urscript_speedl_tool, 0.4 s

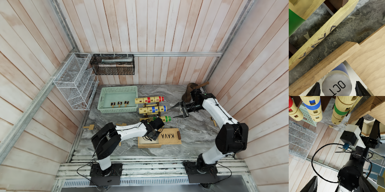R 192 673 411, -89 46 -4, 26 42 -87, 58. L 64 854 337, 20 94 26, 80 -1 -60, 48. Camera 904, 0 77 63, 100 0 0

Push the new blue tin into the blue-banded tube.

speedl(in_tool([0.000, 0.000, 0.000, 0.00, 0.00, 0.00]), a=5) # right
rq_move(97) # right
speedl(in_tool([0.000, -0.001, -0.001, 0.00, 0.00, 0.00]), a=5) # left
rq_move(133) # left
